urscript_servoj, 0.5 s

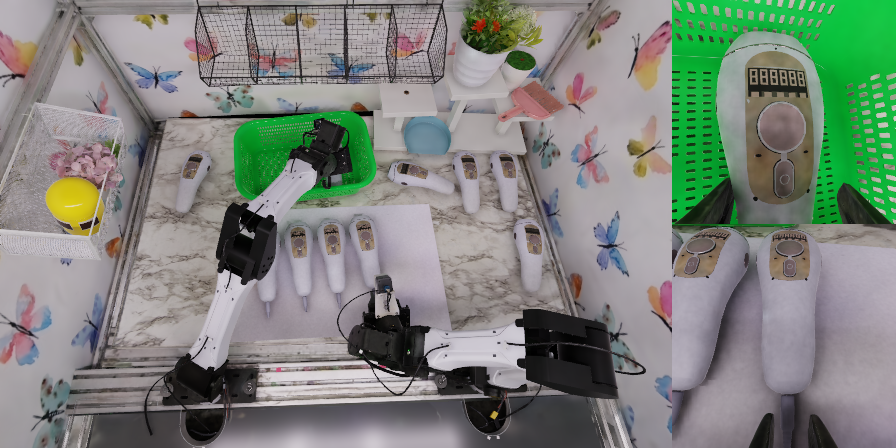R joints 78 86 29 -9 51 58, 178 -82 46, 81 10 -58, 13 -99 1, 21. L joints -28 147 130 -35 -5 -34, 564 14 54, 57 -20 -79, 2 -96 26, 69. Camera -39 40 894, 44 -3 -90, -3 -100 2
servoj([1.3620, 1.4943, 0.5120, -0.1647, 0.8859, 1.0157]) # right
rq_move(200) # right
servoj([-0.4922, 2.5720, 2.2706, -0.6193, -0.0930, -0.5878]) # left
rq_move(72) # left

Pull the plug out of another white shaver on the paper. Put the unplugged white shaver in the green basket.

servoj([1.3620, 1.4943, 0.5119, -0.1674, 0.8859, 1.0157]) # right
servoj([-0.5305, 2.4323, 2.2836, -0.7755, -0.1477, -0.6037]) # left
rq_move(68) # left
